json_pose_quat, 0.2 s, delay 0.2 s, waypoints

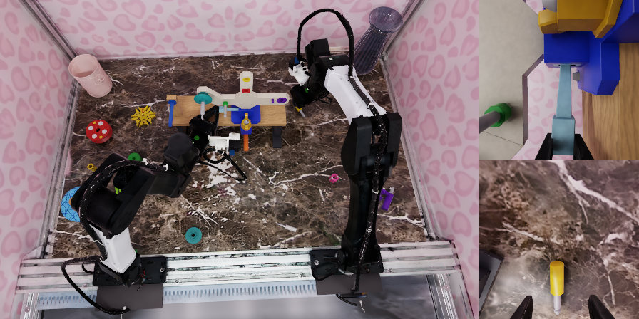R 510 -231 52, 22 10 -97, 41 -91 0, 49. L 430 51 139, 88 -48 -4, -2 5 -100, 17. Camera 5 -2 879, 34 -1 -94, -4 -100 0
{"right": {"position": [0.510, -0.231, 0.052], "rotation": [0.026, -0.970, -0.210, -0.117], "gripper": 0.049}, "left": {"position": [0.430, 0.051, 0.139], "rotation": [0.366, -0.358, 0.625, -0.590], "gripper": 0.017}}

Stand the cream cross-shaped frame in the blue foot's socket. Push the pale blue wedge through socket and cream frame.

{"right": {"rotation": [0.026, -0.970, -0.209, -0.120]}, "left": {"position": [0.429, 0.042, 0.138], "rotation": [0.363, -0.357, 0.626, -0.590], "gripper": 0.001}}
